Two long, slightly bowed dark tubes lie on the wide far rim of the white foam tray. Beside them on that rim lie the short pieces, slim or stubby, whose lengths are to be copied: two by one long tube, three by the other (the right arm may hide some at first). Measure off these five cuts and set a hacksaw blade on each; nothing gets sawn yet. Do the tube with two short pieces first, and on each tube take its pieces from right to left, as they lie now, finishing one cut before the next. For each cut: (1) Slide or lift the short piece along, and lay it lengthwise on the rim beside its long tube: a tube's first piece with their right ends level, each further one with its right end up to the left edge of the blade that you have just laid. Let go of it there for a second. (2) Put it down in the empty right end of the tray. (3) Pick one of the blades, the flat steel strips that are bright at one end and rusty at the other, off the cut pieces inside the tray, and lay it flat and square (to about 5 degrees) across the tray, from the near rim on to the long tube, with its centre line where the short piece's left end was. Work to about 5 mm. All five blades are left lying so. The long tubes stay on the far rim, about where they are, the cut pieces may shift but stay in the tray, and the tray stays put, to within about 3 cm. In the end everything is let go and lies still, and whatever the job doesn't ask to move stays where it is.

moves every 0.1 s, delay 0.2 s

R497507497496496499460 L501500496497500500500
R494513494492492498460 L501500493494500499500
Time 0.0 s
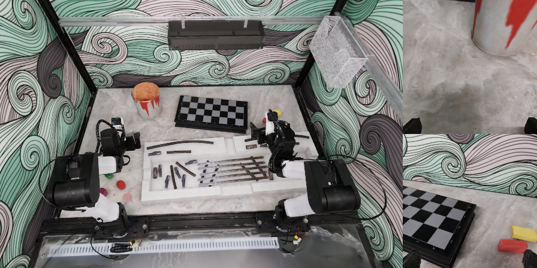C556 R566694395483521596598493519093 L420713391501551586600492504093

R494512491489487495463 L503484493494501499500
R494506490489483493482 L505464497497503500500
R495498491490480491491 L511457500499508502460
R495496491490479490500 L519463497499513504460
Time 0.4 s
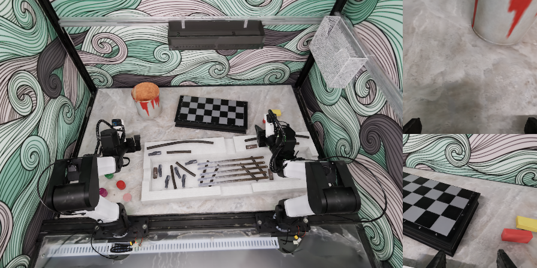C556 R567699393478530593597493525041 L420713388501557582600492504093

R495501488488478488500 L528483490494520507460
R495504486487478488500 L533495485492524509470
R496504485487478487500 L534496485492526511480
R497504484487478487500 L534493486494527511494
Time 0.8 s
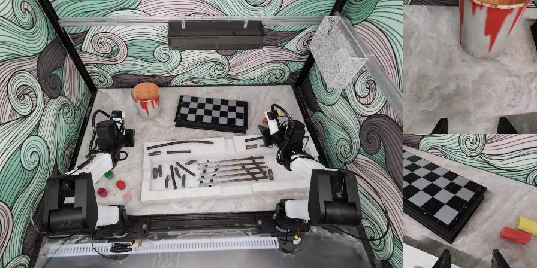C556 R568697392468540586590486540037 L425703388508558581600496493037

R497503483487478487500 L534490487495528512500
R497504482486478488500 L534489487495528512500
R497508482485477488500 L534489486495528512500
R498510480484478488500 L533490485495528512500
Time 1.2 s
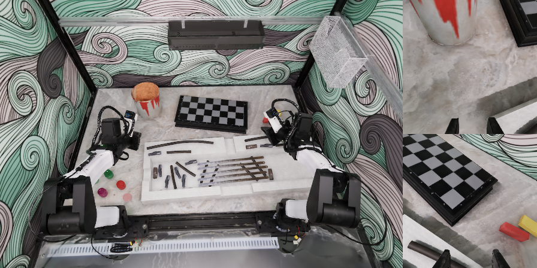C556 R570696390462552576581479555037 L433703385519565573596503472025

R498510479483478488500 L532492484494527511500
R499507478484478488500 L532494483493527511500
R499506478484478488500 L532497483492527512500
R501507477484478488500 L531498482492527512500
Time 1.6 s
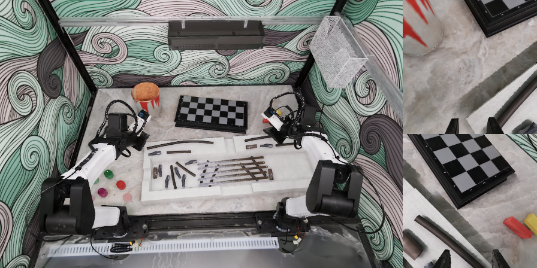C556 R571697388458569559564476573037 L444700381530573562582513445025

R502507476483479487500 L530498482492527512500
R503507476483479487500 L529498482492527512500
R504506476483479487500 L528497482492527512500
R505505477483479487500 L528497482491527512500
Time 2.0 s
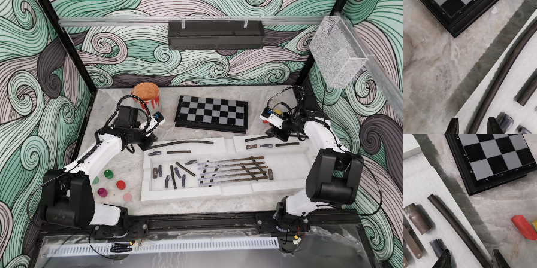C556 R573697386458580542545478586037 L454699378535581547563517424025

R504504477483479487500 L526498481491526512500
R502504477483478487500 L525498481491526513500
R501503477483479487500 L524498482492525512500
R501503477483480488500 L522497485494523511500
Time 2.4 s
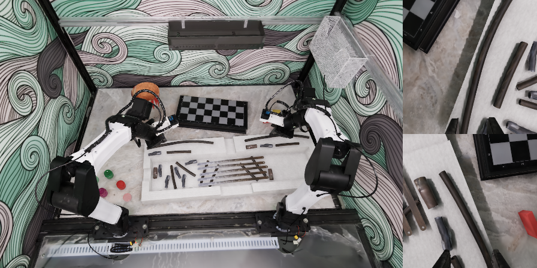C556 R576697384464590526526483595037 L464698375537587532539516409025

R501502478485484491500 L516498487495518509500
R501502480487486492500 L512502490497514507500
R500501482488488494500 L509505493497511505500
R499500485489489495500 L508506496498509504500
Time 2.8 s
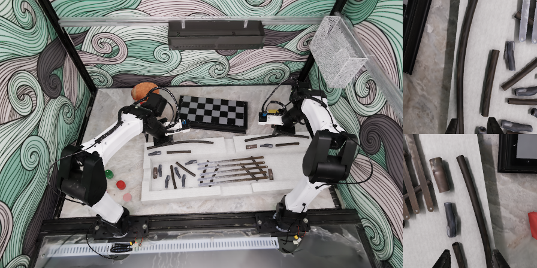C556 R577698382473596512509490599037 L472697372534592520517515403025

R498500486490490496500 L508504498499507502500
R498500486491492497500 L506501499500505501500
R496500487492493498500 L504502499500504501500
R495500490494493499500 L503504499499503501500
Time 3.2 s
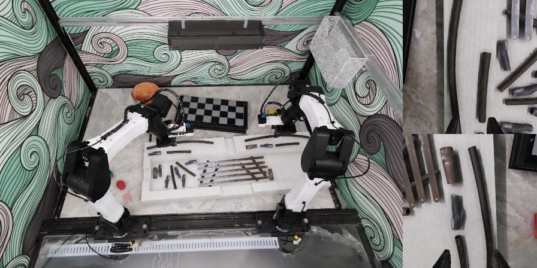C556 R578698382478597505500495600037 L474700371532593516509514401025

R494500492494494500500 L503507499
R495500493495495500500 L503506499
R495499492494496500500 L503504498
R495499491494497500500 L502504497
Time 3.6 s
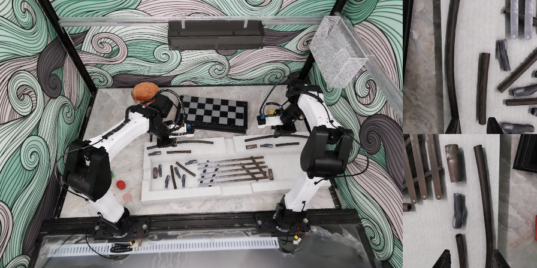C556 R578698382480598503496496600036 L475701371531594515507514401025

R495499490494497501500 L502504496
R496500489494497501500 L501504496
R496500489494497501500 L501504496
R496500491495498501500 L501504496
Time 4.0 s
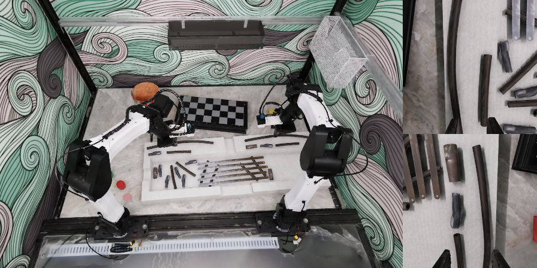C556 R578698382481598503494496600036 L475700372532593516507514401025

R497500493497499501500 L500504497
R498500496 L500503497
R499500498 L500501498
hold
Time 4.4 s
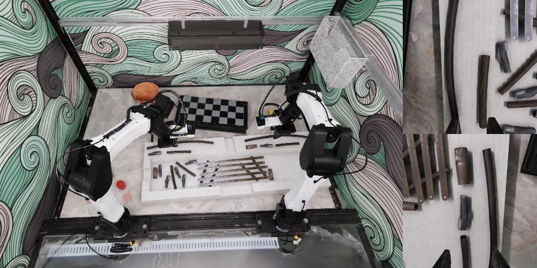C556 R577698380480598499492500600036 L475701371531594515506514401025

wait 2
L501503498
L502506498498501500500
L504512499496501501500
L506515500496501502500
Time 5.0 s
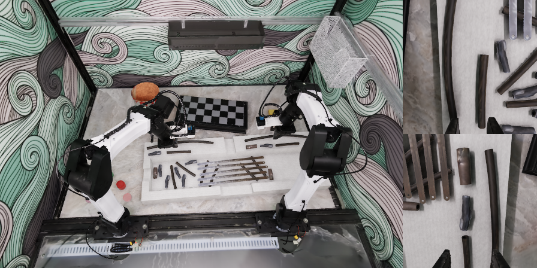C556 R577698379480598498492500600036 L475702371531594514505513401025

L507514500496501501500
L507509501
L505506503500500499500
L505505504
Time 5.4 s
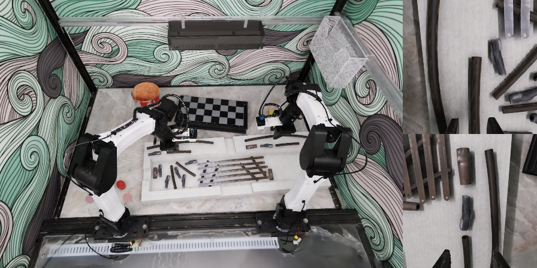C556 R577698379480598498492500600036 L476708370528596508503507400025

L504507503500500499500
L504507502
L503506501
L502506500500500500500
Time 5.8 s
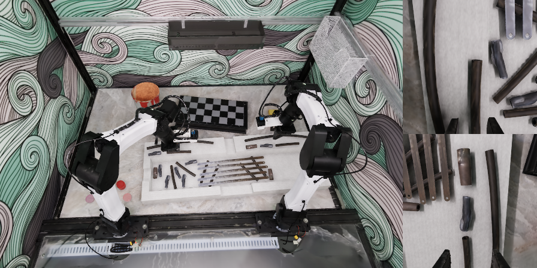C556 R577698379480598498492501600036 L477710370528596507503507400025

L502504501
L502502502
L501501502
L501500503
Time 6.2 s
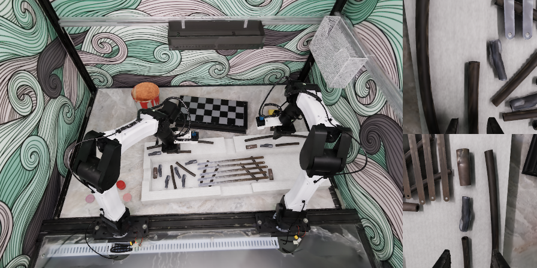C556 R577698379480598498492500600036 L477711369528596506502506400025

L501500502
L501500502
hold
hold
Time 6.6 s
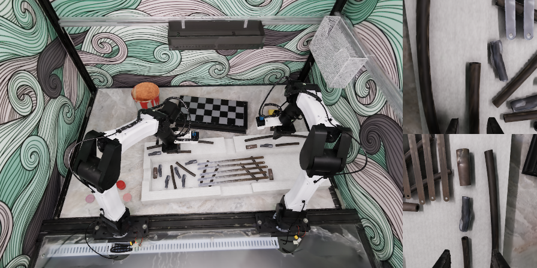C556 R577698379480598498492500600036 L478712370528596506502506400025

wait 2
L499504499498499500500
L499508499497499501500
L499510499496499501500
L499510499497499501500
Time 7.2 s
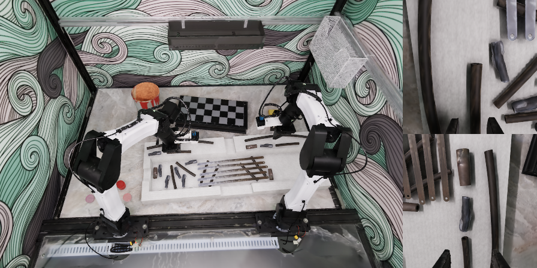C556 R577698379480598498492500600036 L478712370528596506502506400025

L499508499497499501500
L499507499
L499508499497500501500
L499506499
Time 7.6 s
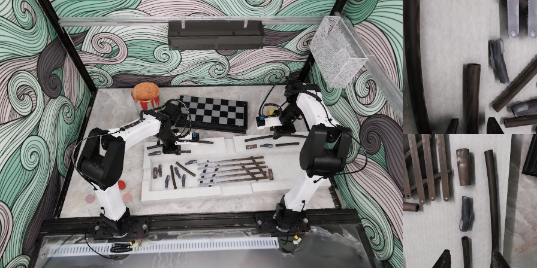C556 R577698379480598498492500600036 L477715369526596503503503400025

L499503500
hold
hold
hold
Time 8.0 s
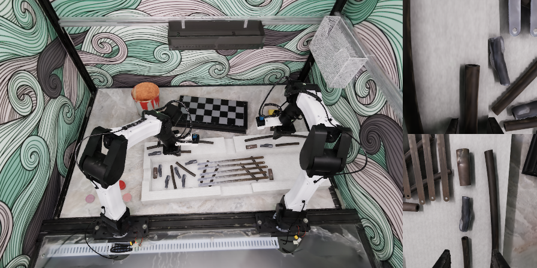C556 R577698379480598498492500600036 L477717369525597502503501400025

L500499500499500500476
L500499500499500500476
L500499501500500500492
L500499501500500500492
L500499500500500500492
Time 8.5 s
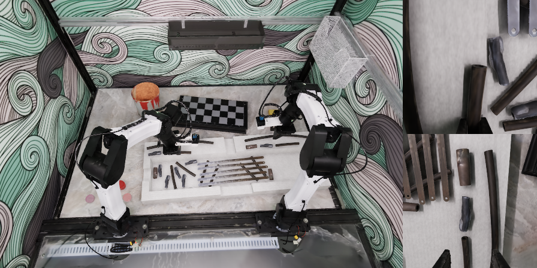C556 R577698379480598498492500600036 L477717369526597501503501400009

L501494499
L502490499499500501492
L517488501500499501492
L531488504501498500492
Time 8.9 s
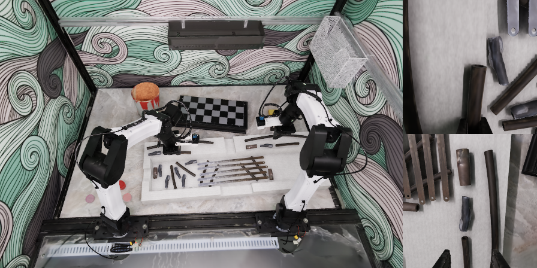C556 R577698379480598498492500600036 L477717369525597501503500400009

L531492502
L532496502500496501492
L529498503500495501492
L530498505501495501492
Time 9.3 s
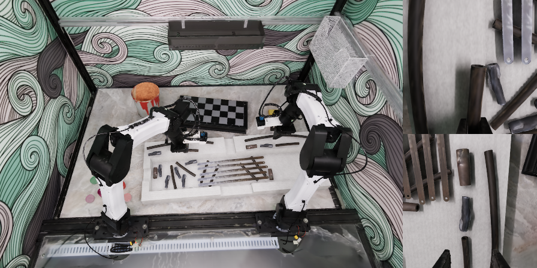C556 R577698379480598498492500600036 L486714369526597500501500400009

L526497504502496500492
L520498503502496500492
L515499504502496500492
L513501505502497500492
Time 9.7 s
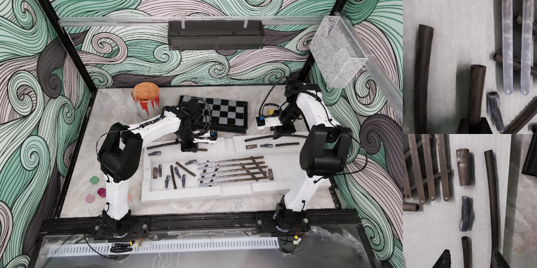C556 R577698379480598498492500600036 L496715370526597500503499400009

L512501505502497500492
L512500505502498500492
L512499505503498500492
L510498505503498500492
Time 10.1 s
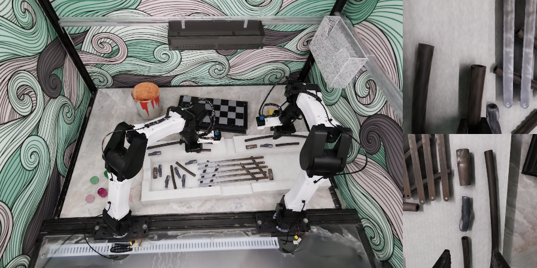C556 R577698379480598498492500600036 L499716370526597500505498400009

L508500504503499500492
L507501504
L506500504
L505498505503499499492
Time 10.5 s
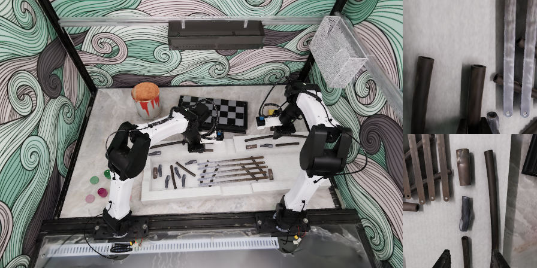C556 R577698379480598498492500600036 L501717370525597500506498400009

L504498505503499499492
L504498505
L504498505
L504498505
L503498504
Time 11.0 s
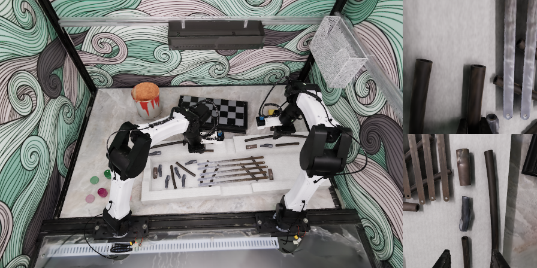C556 R577698379480598498492500600036 L502717370525597500506498400009

L502498503
L502498502
hold
hold
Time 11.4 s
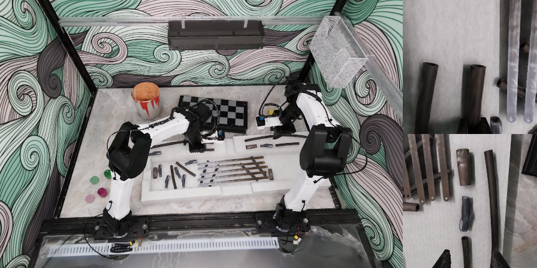C556 R577698379480598498492500600036 L503717371526597502507500400009

hold
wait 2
L500500500500500500516
L500500499500500500516
L500500499500500500512
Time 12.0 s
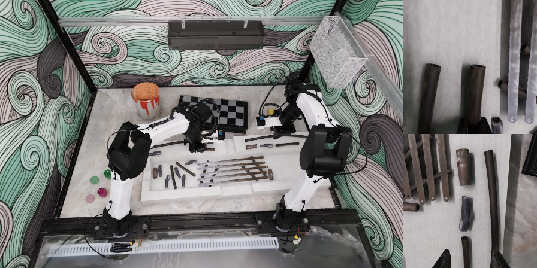C556 R577698379480598498492500600036 L503717372526597502507501400010

hold
hold
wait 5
R494500501500500500488 L496495497498500502500
R488501503501500500488 L493491494497500503500
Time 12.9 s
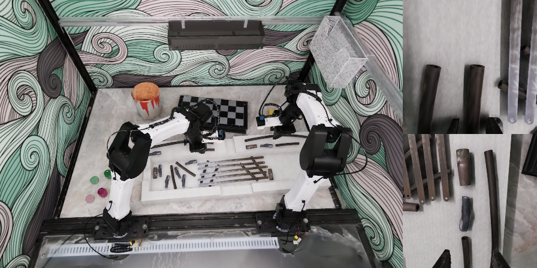C556 R577698379480598498492500600036 L503717372526597502507501400023

R474502502502500501493 L493477495497500502500
R462504502503501502500 L494466496
R467502502503502502500 L495468497
R465502504503503502500 L489469493500499499500
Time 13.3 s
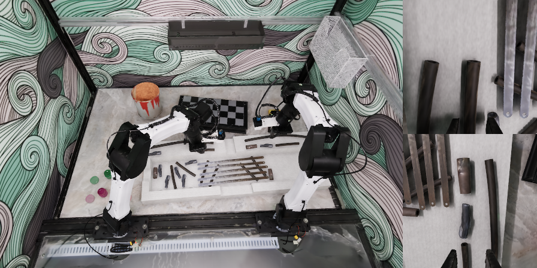C556 R572699379480598498491500600025 L503714371524597501507499400023

R464502505503504502500 L482472488501498498500
R466503503502504502500 L482473487502498498500
R464503502502504503500 L475478480501497497500
R465502503502505503500 L468487476500496498500
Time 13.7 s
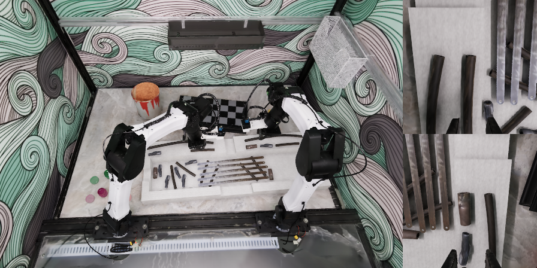C556 R561700378479598499490499599024 L501707370525597502507500400023

R465502503502504503500 L464493474500495498500
R463502503502504503500 L465492476500495497500
R463503503502504503500 L468491477501495497500
R463504503502504503500 L467492475500495497500
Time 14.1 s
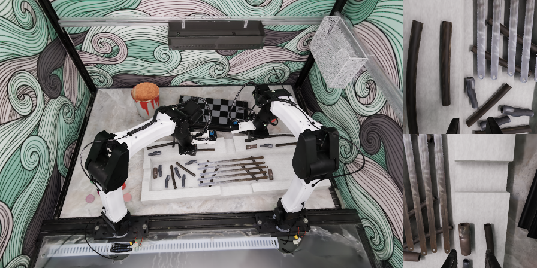C556 R550701377477597500490498600024 L492704361525597502510500401023

R473504503502504502500 L477494482500497497500
R473505504501504502500 L476495481500497497500
R471506503501504502500 L473496478499496498500
R464506503501503502500 L466498470498496498500
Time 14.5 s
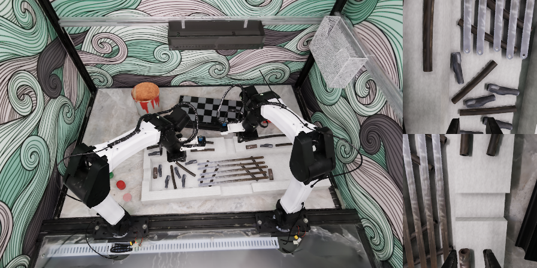C556 R540701376476597502491496600024 L483702354526596505514501401023

R458508503501503502500 L466495470498496497500
R455510504500504502500 L467496469498496498500
R462509507501504502500 L474498475497497498500
R460508509502505502500 L478500477497498499500
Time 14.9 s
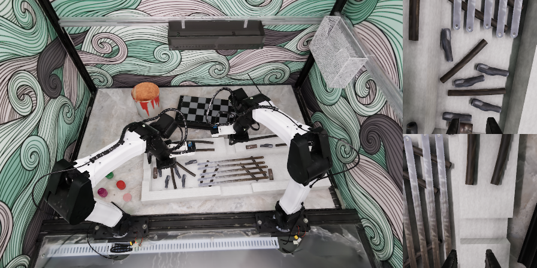C556 R530702373475597501491496600024 L473701347527596507519502402023

R458506510502505503500 L481500480497499499500
R461506510502504502500 L484501482497499499500
R462508510502504502500 L485500483497500499500
R465508510503504502500 L486501484497500499500
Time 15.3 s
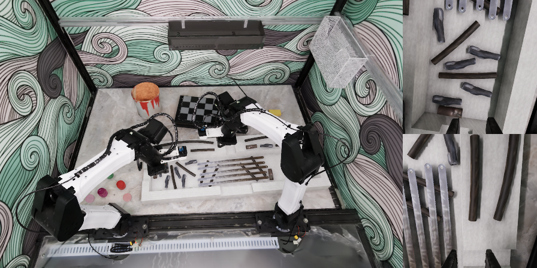C556 R518704371473596501492497600024 L467700341528596508522502402023

R466508511503504502500 L486501483497500499500
R472507511503504501500 L489501485497500499500
R478510512503503501500 L489501485
R483512512503503501500 L490501486
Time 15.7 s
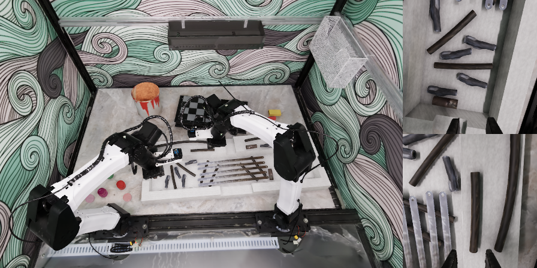C556 R509705370471596501493497600024 L464700339528596508524502403023

R485514511503503500500 L489502486
R486514510503502500500 L491501487498501498500
R487514509 L492502488
R492515507501502499500 L493502489
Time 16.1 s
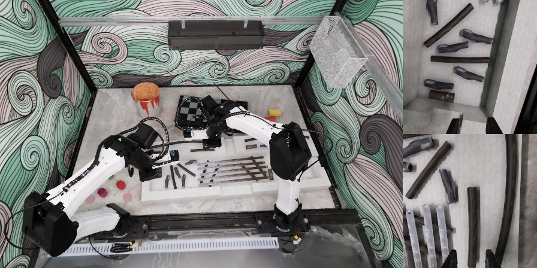C556 R505706371470595502495496600024 L461700337528596508524501403023

R495517506 L494501490
R497518504500502498500 L495501491498501499500
R498518504 L496502491
R497515505 L497502492
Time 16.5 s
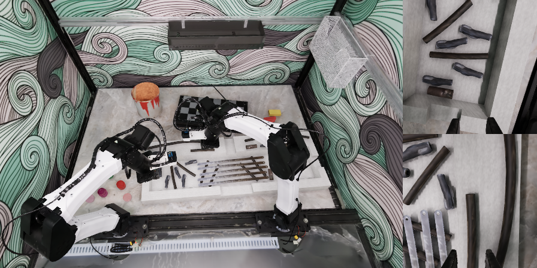C556 R503708371469595503495496600024 L459700336529595509525502403023

R496513506 L497502492
R496512506 L497502493
R496512506 L497502493
R496512506 L498502494
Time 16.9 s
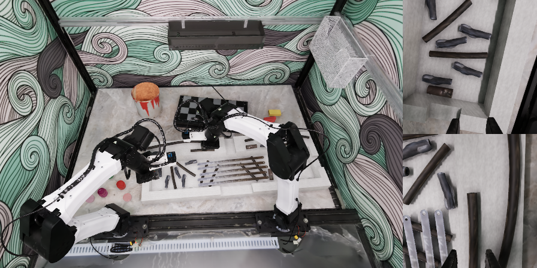C556 R503709371470595502496496600024 L459699335529595509525502403023

R497510505 L499501496
R498505504 L500500497
R498500503
hold
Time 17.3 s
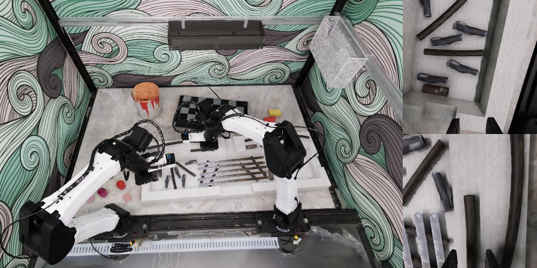C556 R503712372471596502496496600024 L458700333529595507524500403023

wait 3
R500503499499499499500
R501507499
R501509499498499498500
R501509499
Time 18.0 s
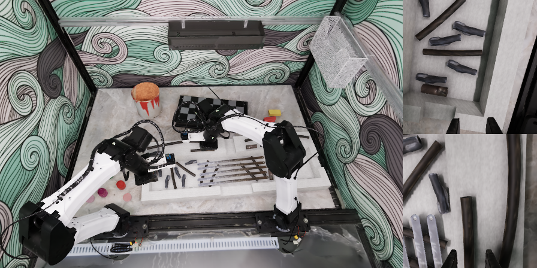C556 R502713372472596503497496600024 L459700333530595507524500403023

R501509498498499498500
R501508498498499498500
R501508498498499498500
R501506499
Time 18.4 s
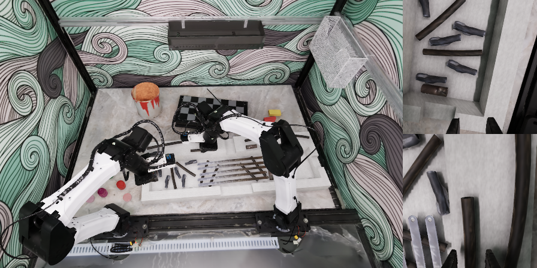C556 R502715372473596501497498600024 L459700333530595507524500403023

R501503499
hold
hold
hold
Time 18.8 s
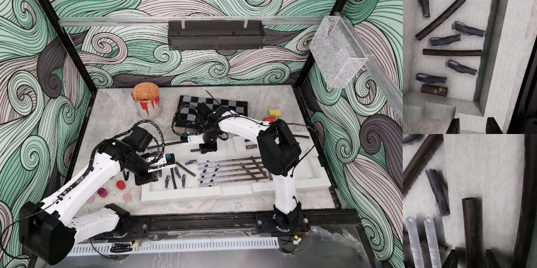C556 R503717372475597500497499600024 L459700333530595507524500403023

R501499500500499500476
R501499500500499500476
R501499500500499500492
R500499500500499500492
R501499500500499500492
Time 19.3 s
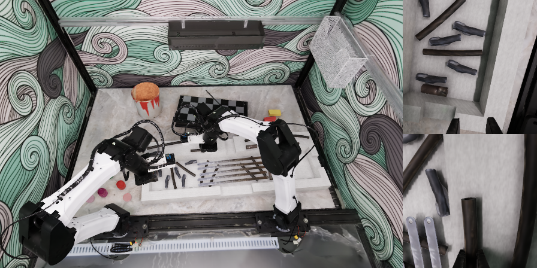C556 R503717372475597500496499600009 L459700333530595507524500403023

R503496497498500499492
R505493495497500498492
R505480496497500498492
R506469496497501498492
R511462499499501500492 L507501504502500500494
